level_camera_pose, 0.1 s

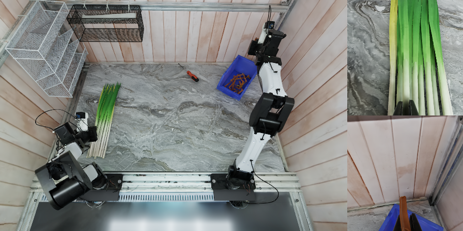R 416 607 747, 15 35 93, 99 1 -16, 5. L -404 853 396, 10 64 76, 99 -15 0, 8. Camera 895, 0 88 48, 100 -1 0
R604652437515535593599501484005 L399713349510564576599485500008

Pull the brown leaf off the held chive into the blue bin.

R605651437516534593598500482004 L399714349511563577599485498007
